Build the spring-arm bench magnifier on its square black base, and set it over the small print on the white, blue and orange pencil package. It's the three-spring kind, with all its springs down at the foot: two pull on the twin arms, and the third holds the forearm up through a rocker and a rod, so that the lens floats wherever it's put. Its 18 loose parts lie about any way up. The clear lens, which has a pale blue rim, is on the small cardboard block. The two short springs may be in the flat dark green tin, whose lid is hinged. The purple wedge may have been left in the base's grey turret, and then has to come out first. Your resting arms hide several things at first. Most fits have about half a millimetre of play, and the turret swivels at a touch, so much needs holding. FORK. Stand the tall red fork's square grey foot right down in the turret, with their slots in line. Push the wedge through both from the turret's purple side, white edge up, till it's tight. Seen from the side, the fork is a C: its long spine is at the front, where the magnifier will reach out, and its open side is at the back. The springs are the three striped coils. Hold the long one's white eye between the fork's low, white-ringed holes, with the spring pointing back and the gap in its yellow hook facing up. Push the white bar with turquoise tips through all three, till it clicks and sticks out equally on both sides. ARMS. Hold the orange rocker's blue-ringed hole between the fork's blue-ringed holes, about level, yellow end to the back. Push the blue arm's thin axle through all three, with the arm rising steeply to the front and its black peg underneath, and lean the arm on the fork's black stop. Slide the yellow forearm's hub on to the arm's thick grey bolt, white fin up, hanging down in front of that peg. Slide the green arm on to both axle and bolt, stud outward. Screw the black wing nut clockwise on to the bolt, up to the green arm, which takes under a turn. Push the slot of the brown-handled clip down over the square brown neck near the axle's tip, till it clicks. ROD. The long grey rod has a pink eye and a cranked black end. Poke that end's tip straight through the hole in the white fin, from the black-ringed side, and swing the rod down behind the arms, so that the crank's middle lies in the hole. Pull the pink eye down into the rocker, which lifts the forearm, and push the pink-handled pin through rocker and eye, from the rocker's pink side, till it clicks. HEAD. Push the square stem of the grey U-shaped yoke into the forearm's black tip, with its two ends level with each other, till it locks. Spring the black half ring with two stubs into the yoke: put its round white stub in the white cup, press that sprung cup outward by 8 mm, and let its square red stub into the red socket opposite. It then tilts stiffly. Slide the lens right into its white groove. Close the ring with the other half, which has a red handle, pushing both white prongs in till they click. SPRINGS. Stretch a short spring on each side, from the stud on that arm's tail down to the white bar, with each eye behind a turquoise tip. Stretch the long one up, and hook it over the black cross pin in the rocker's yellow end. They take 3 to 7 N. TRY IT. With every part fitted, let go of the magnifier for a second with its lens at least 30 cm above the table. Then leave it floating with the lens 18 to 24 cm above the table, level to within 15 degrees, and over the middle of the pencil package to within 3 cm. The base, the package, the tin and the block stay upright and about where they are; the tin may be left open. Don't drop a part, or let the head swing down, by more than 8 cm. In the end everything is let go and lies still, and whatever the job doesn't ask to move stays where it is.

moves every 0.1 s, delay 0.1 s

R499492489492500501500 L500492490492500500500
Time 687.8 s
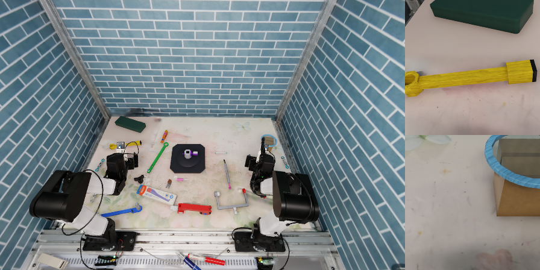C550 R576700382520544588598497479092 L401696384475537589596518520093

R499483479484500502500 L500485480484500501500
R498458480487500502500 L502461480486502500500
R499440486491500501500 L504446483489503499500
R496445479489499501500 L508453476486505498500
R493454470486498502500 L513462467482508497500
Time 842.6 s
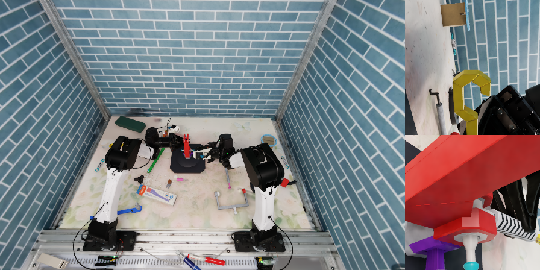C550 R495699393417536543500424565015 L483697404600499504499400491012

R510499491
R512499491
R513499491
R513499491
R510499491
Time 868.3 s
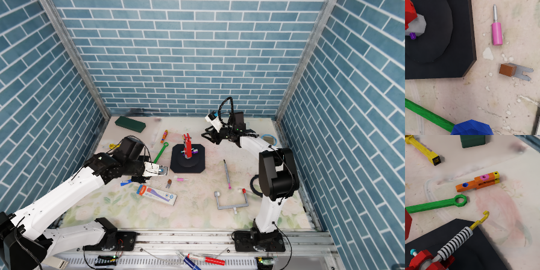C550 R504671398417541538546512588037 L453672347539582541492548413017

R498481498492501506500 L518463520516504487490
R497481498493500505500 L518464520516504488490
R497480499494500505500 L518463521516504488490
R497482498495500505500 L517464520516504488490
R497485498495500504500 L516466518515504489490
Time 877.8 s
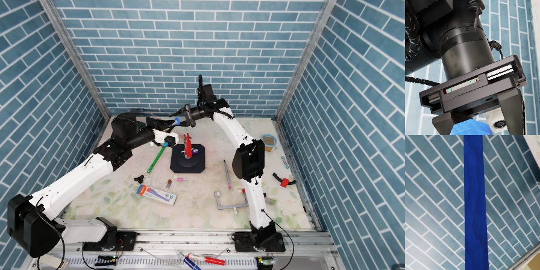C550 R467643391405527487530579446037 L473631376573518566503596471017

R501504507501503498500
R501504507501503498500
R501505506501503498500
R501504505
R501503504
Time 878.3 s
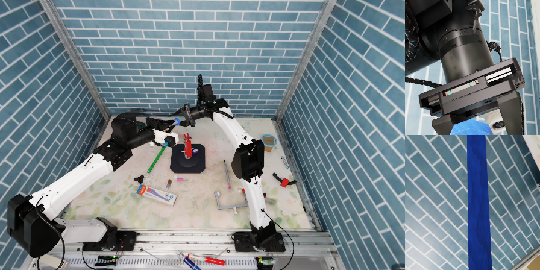C550 R467643392405528488530579446037 L473631376573518566503596471017

R501503503
R501502502
hold
hold
hold
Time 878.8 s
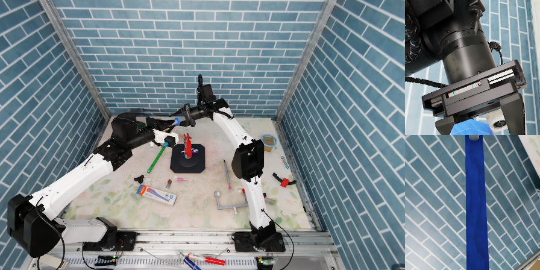C550 R467644393405529489530579446037 L473631376573518566503596471017

hold
R494500500
R489501500500502500500
R490501501
R488502499
R488496497
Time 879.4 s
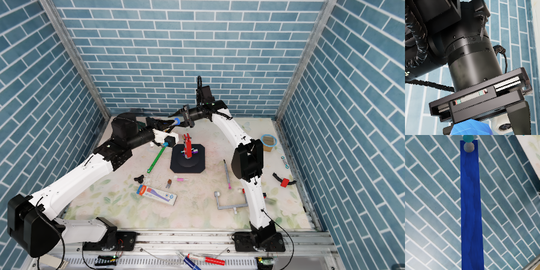C550 R465646393405529491529578444037 L473631376573518566503596471017

R489495498
R490497497
R490499496
R490501495500499500500
R492499496
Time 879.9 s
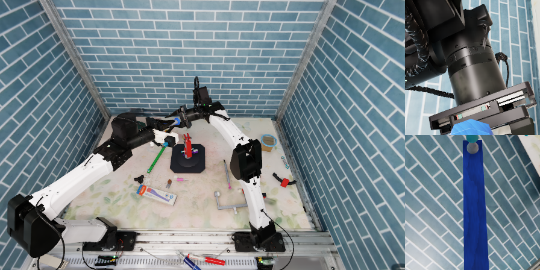C550 R462647393405529491529578445037 L473631376573518566503596471017

R494497497
R496496499
R497496499
R497496499
R497496499
R497496499
R497496500
R498497500
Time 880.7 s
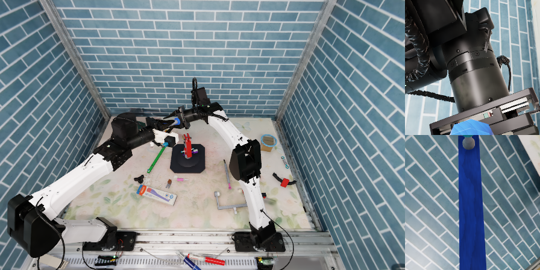C550 R460647392405529490530578445037 L473631376573518566503596471017

hold
R500503501
R500503501
R500503501
R501501500
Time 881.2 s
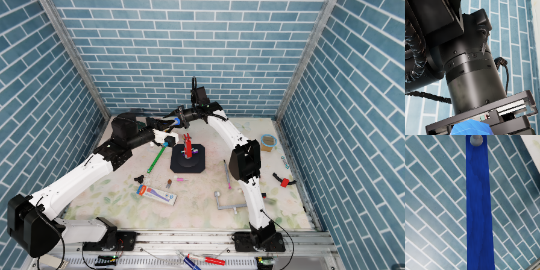C550 R460646392405529490529579445037 L473631376573518566503596471017

hold
hold
R501499499500500500468
R501499500500500500468
R501499500500500500485
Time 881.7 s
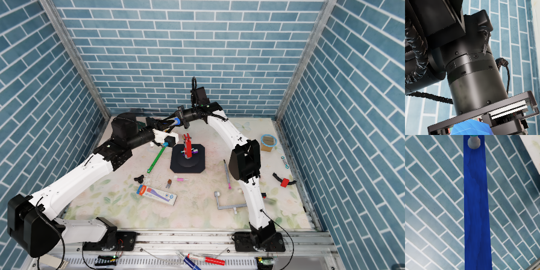C550 R460647392405529490529578445017 L473631376573517566503596471017

R501499500500500500493
R501499500500500500493
R501499500500500500493
hold
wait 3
L500500499500500500514
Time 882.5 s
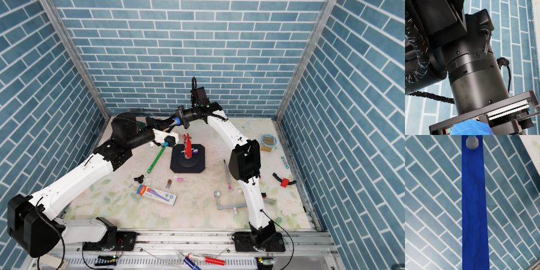C550 R460647392405529490530578445013 L473631376573517566503596471017

L500500499500500501514
L500500499500500501512
hold
hold
hold
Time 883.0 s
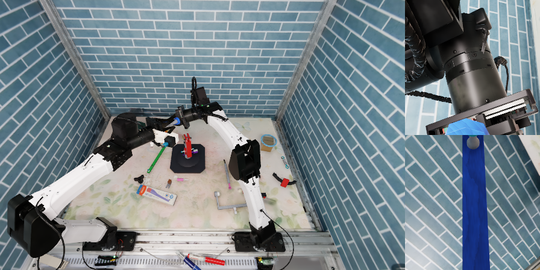C550 R460647392405529490530578445013 L473631376573518566503596471030

L495497494
L488495489
L489495489
L486495486
L489498486
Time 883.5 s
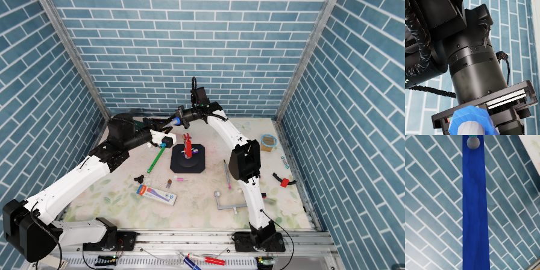C550 R460647392405529490530578445013 L471630374572518567503596472030

L489502487
L492502489
L494502490
L495503490
L494503490
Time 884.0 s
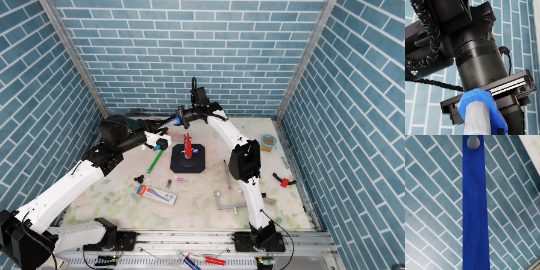C550 R460647392405529490530578445013 L467629371572517567503596472030

L493502490
L493501490
L495502491
L497503493
L499504495
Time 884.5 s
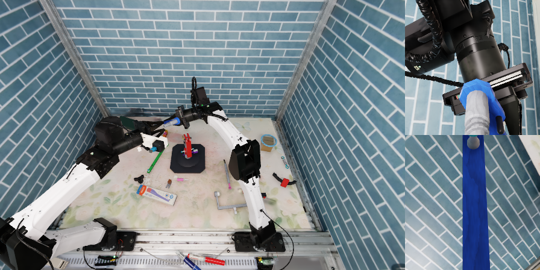C550 R460647392405529490530578445013 L465628369572517567503596472030

L499504496
L500504496
L500503496
L500502497
L500500498
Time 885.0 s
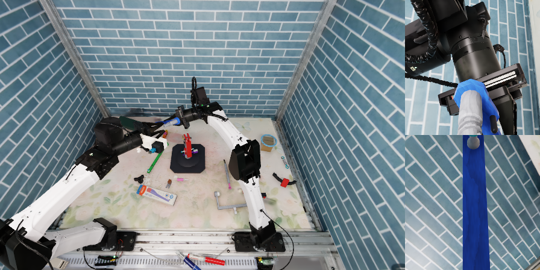C550 R460647392405529490530578445013 L464629368573518566502596471030

hold
hold
hold
hold
R504500503500501500490 L498504504495497498508
R508500507500502500490 L495507509491495497508
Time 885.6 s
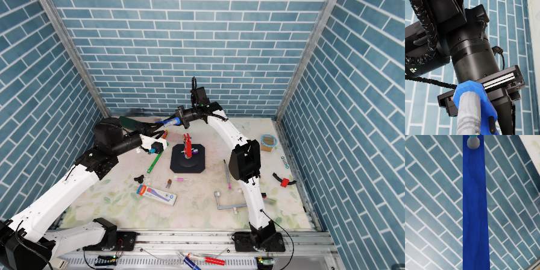C550 R460646392405529490530578445013 L464629368573518566502596471031

R511500510500503500490 L493511513486492495505
R514500513500504500490 L492513517483490494500
R522500520500506500490 L492512521482488494500
R529500525500508500490 L490509523482487493500
R527500523500507500490 L490503521486488494500
